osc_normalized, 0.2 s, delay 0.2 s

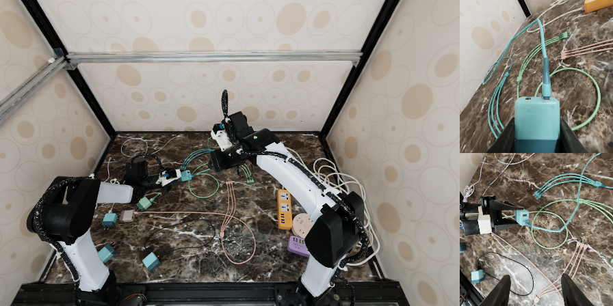R 364 -20 236, 32 52 -79, 51 -80 -32, 53. L 410 133 82, 44 -83 -36, -86 -26 -45, 40. Camera -60 -58 798, 64 -1 -77, -1 -100 0

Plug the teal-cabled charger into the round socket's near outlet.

[-0.012, 0.019, -0.075, 0.002, -0.003, -0.011, -0.09, -0.095, -0.082, 0.039, -0.060, -0.139, -0.117, 1.00]
